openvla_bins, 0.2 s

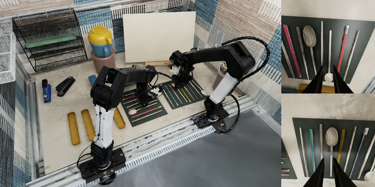R 225 -42 1132, -8 57 82, 92 -28 29, 23. L 16 58 1043, 5 62 79, 45 69 -57, 22. Camera 851, 0 -67 -74

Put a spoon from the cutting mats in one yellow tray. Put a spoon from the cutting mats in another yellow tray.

128 128 128 128 128 128 59 128 129 128 128 128 128 59
